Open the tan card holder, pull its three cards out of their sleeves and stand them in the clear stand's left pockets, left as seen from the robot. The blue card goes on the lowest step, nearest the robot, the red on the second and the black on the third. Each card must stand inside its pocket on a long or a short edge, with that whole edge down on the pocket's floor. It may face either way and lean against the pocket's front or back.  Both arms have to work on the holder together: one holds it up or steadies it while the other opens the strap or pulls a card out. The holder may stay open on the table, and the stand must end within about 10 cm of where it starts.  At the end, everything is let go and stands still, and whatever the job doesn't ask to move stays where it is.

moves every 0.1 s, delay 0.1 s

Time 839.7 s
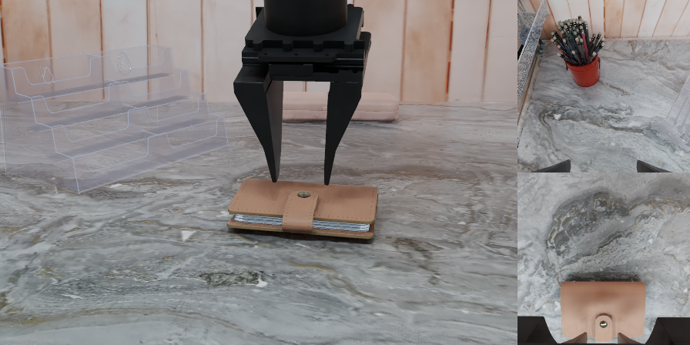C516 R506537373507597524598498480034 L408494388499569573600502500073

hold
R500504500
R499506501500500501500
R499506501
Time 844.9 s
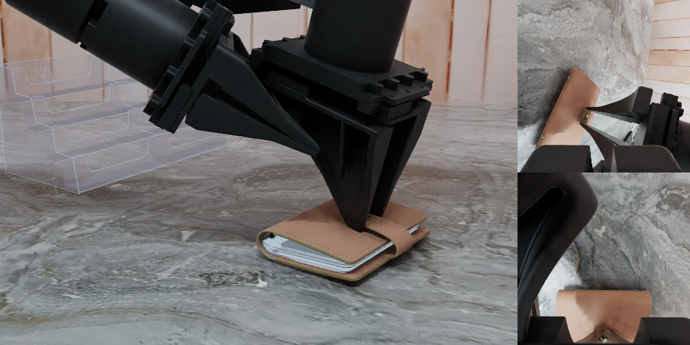C516 R515541363480597516561500579018 L507527357585552505552415501000

R500498498 L498507499
R499498499 L498506499
R498498501 L499502499
R498499502
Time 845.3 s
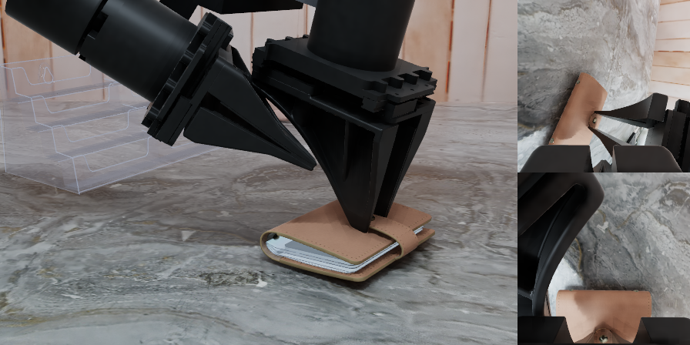C516 R516541361480597514561501579018 L507530357584554506554416503000

R498499503 L500498499
R498499503 L500498499
R498499503 L500498499
R498499503 L500498499
R499499503 L500498499
R499499503 L500498499
R499499503 L500498499
R498499503 L500498499
R499499502 L500498500
R499499502 L500498500
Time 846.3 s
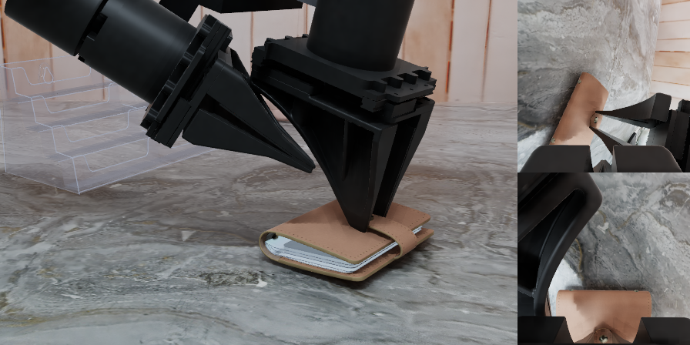C516 R515541361480597514561501579018 L506530357584554506554416503000

L500497500
L500497500
L500497500
L501497500
L500497501
L501497501
L501498501
L501498501
L501498501
L501498501
L501498501
L500499499501500498500
L499500498
R501500499499497499490 L496506495501502498500
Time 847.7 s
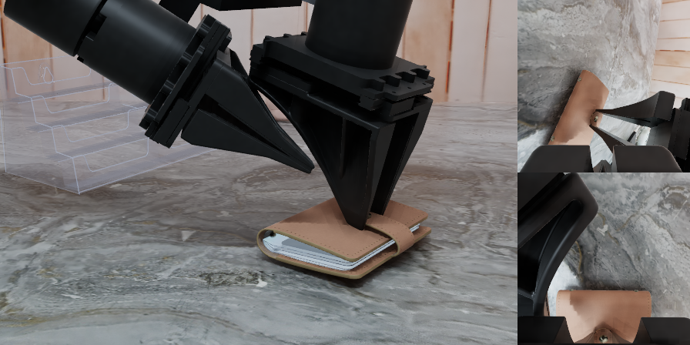C516 R515541362479597515561501579018 L506530357584554505554416503000

R501500498499494499490 L492512492
R503501496499487499490 L489517489
R506502492499480499490 L489519489499502500500
R509503488499475499490 L492515492
